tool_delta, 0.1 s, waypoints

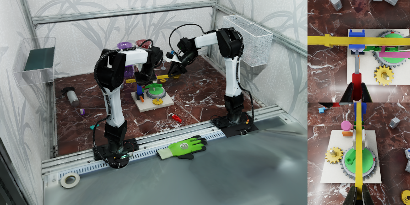R 90 731 1247, -72 65 -26, -35 -1 94, 10. L -57 714 1117, -18 87 45, 94 1 35, 12. Camera 861, 0 60 80, 100 0 0

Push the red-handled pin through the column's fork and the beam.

R500500500499501499490 L502499503500497501488
